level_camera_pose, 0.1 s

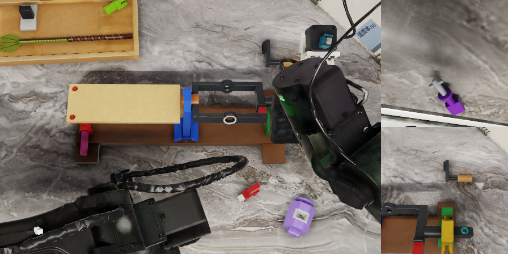R 165 621 291, 0 71 71, 100 0 0, 31. L -43 768 90, 11 99 -1, 95 -11 30, 37. Camera 834, 2 93 36, 100 -3 0
R541655323500571571600500500031 L489692273511599499595489530037

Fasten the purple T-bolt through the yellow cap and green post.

R541655323500571571600500500032 L491692273522597495597478491038
